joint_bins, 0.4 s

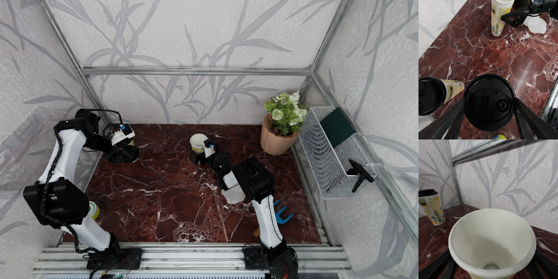R joints 28 127 56 70 -7 0, 475 -18 128, 81 59 -1, 59 -81 -1, 94. L joints 12 99 99 -79 33 68, 361 288 239, 27 -49 -83, -87 -50 1, 73. Camera -121 -62 894, 64 0 -77, 0 -100 0

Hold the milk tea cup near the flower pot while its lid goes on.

128 129 131 126 128 128 255 128 128 128 128 128 128 192
